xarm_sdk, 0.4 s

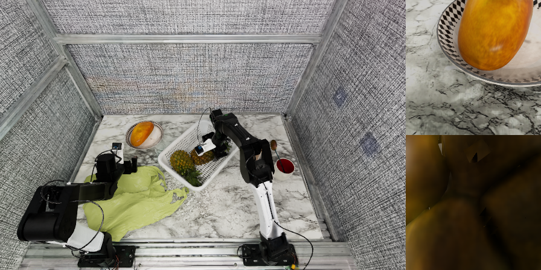R 443 -98 47, 0 30 -95, 85 50 16, 93. L 392 310 77, 88 1 -48, -1 -100 -4, 93. Camera -125 -58 868, 64 0 -77, -1 -100 0
right.set_servo_cartesian([443.5, -97.5, 47.4, 170.3, -14.9, 123.2])
right.set_gripper_position(850)
left.set_servo_cartesian([392.0, 309.9, 77.2, -175.2, -61.4, -5.0])
left.set_gripper_position(850)

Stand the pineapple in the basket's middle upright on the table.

right.set_servo_cartesian([441.6, -98.1, 47.5, 170.6, -14.9, 123.0])
right.set_gripper_position(486)
left.set_servo_cartesian([392.0, 309.9, 77.3, -175.2, -61.4, -5.0])
